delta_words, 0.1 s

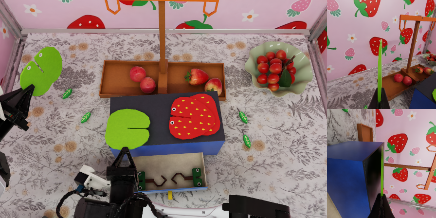R -106 697 207, -3 21 98, -1 -98 21, 2. L -341 598 339, 50 -2 87, 87 0 -50, 3. Camera 867, -1 90 43, 100 1 0

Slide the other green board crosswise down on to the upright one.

R right 3 down 1 near 12 tipaway 0 close 2 L right 0 close 3
